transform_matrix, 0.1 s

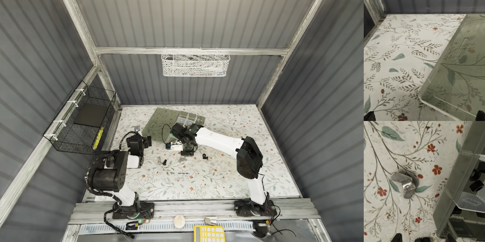R 281 38 101, 18 7 -98, 98 -3 18, 40. L 399 326 81, 89 19 -42, 16 -98 -9, 94. Camera -129 71 877, 63 -1 -77, -2 -100 0
right matrix: 0.013 0.984 0.179 0.281 0.997 -0.026 0.073 0.038 0.077 0.177 -0.981 0.101; gripper: 0.040
left matrix: 0.425 0.164 0.890 0.399 -0.012 -0.982 0.186 0.326 0.905 -0.089 -0.416 0.081; gripper: 0.094

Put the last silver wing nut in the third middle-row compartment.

right matrix: -0.184 0.978 0.093 0.270 0.975 0.170 0.145 0.045 0.126 0.118 -0.985 0.091; gripper: 0.041
left matrix: 0.424 0.165 0.891 0.399 -0.011 -0.982 0.187 0.327 0.906 -0.089 -0.414 0.081
